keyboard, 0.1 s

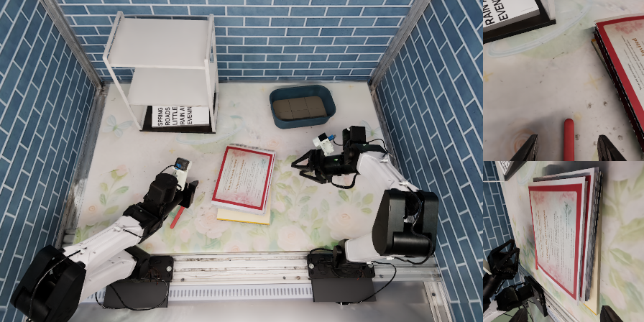R 200 831 406, -80 58 16, 57 81 -12, 56. L -156 879 383, 32 59 74, 92 -1 -40, 48. Camera 963, 2 89 46, 100 -2 0

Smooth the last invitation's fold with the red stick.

R> x1 L> r3 z8
